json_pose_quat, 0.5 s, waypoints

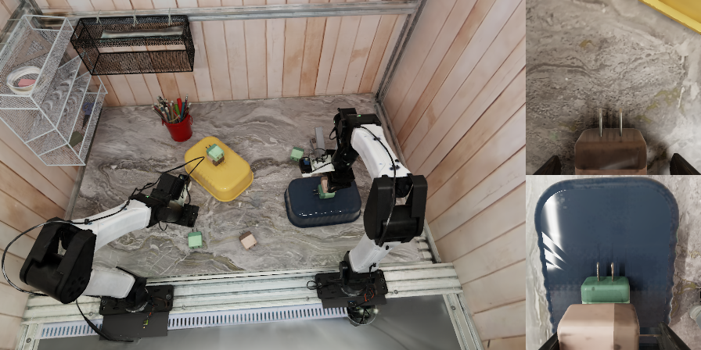R 278 -271 128, -4 20 -98, 100 4 -3, 62. L 255 189 18, 37 -11 -92, -31 -95 -1, 79. Camera -188 -47 948, 52 -3 -85, -7 -100 -1
{"right": {"position": [0.278, -0.271, 0.128], "rotation": [0.085, -0.691, -0.715, -0.060], "gripper": 0.062}, "left": {"position": [0.255, 0.189, 0.018], "rotation": [0.026, 0.968, -0.157, 0.196], "gripper": 0.079}}

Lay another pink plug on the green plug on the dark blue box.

{"right": {"position": [0.282, -0.271, 0.120], "rotation": [0.081, -0.685, -0.721, -0.067], "gripper": 0.022}, "left": {"rotation": [0.025, 0.968, -0.157, 0.196], "gripper": 0.078}}
